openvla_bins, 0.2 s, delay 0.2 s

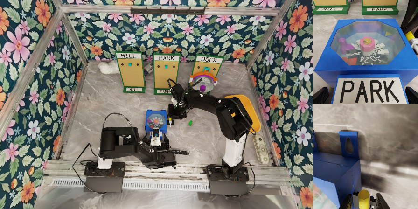R 81 74 1051, -36 47 80, 93 20 30, 31. L -4 170 1010, 1 -60 80, 100 3 1, 92. Camera 990, 0 -51 -86

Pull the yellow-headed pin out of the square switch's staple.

128 128 128 128 128 128 88 128 128 128 128 128 128 255
